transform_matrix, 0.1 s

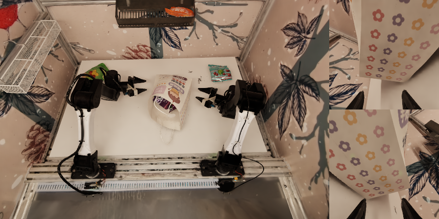R 399 -238 67, 45 89 -6, 47 -18 87, 50. L 466 77 73, 10 -99 -7, -48 2 -88, 50. Camera -182 -43 855, 52 0 -85, -2 -100 -2
right matrix: -0.761 0.469 0.448 0.399 0.416 -0.177 0.892 -0.238 0.498 0.865 -0.061 0.067; gripper: 0.050
left matrix: -0.870 -0.483 0.100 0.466 -0.124 0.016 -0.992 0.077 0.477 -0.876 -0.074 0.073; gripper: 0.050

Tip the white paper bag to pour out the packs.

right matrix: -0.750 0.486 0.448 0.398 0.416 -0.181 0.891 -0.236 0.514 0.855 -0.067 0.063
left matrix: -0.856 -0.513 0.066 0.463 -0.097 0.033 -0.995 0.074 0.508 -0.858 -0.078 0.068
